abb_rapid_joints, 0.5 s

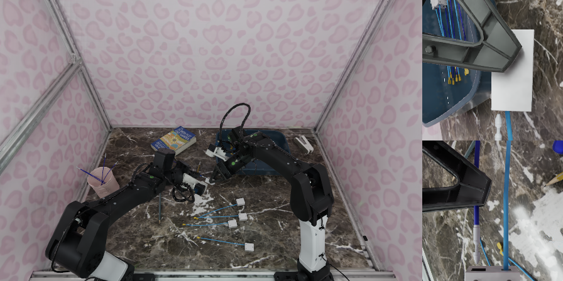R joints 27 117 100 -62 -46 -11, 324 2 147, -23 71 -67, 59 -44 -67, 24. L joints -24 85 51 -4 27 93, 347 68 146, 44 -70 -56, -56 28 -78, 1. Camera -133 39 890, 66 -3 -75, -2 -100 3
T_ROB_R: MoveAbsJ [26.9,116.9,99.7,-62.1,-45.9,-11.2], vmax, fine, tool0;
T_ROB_R: g_MoveTo 24.0;
T_ROB_L: MoveAbsJ [-24.2,85.5,51.1,-4.3,27.0,92.7], vmax, fine, tool0;
T_ROB_L: g_MoveTo 0.9;

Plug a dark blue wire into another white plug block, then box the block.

T_ROB_R: g_MoveTo 11.4;
T_ROB_L: MoveAbsJ [-24.5,85.5,50.9,-4.5,27.0,92.8], vmax, fine, tool0;
T_ROB_L: g_MoveTo 0.0;
